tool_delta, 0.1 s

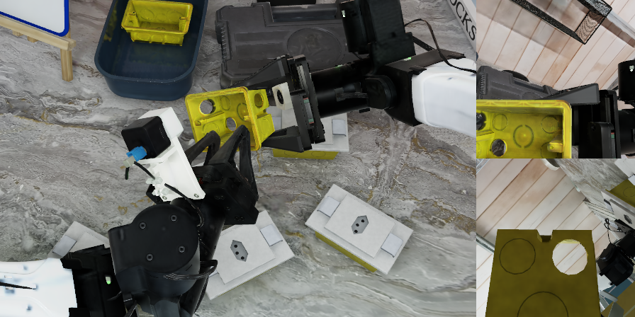R 11 553 414, -96 24 -14, 26 67 -69, 62. L -9 506 345, 29 1 96, 81 -53 -24, 35. Camera 746, 1 84 54, 100 -1 0

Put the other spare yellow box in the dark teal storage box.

R500500500500500500459 L496510524499499502501
